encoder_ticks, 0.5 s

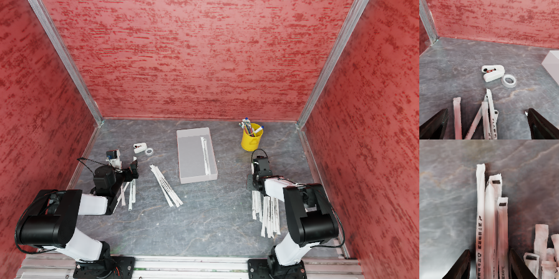R joints 9 94 40 -7 6 12, 348 -271 15, 50 -4 -87, -7 -100 1, 41. L joints 2 90 20 51 0 -5, 386 311 96, 94 2 -34, 4 -100 8, 90. Camera -121 -55 894, 63 0 -78, 1 -100 1
2146,3121,2508,1969,2112,2180,41,2067,3071,2273,2624,2050,1988,90

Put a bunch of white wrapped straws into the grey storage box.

2143,3129,2501,1973,2110,2181,30,2067,3071,2273,2624,2050,1988,90
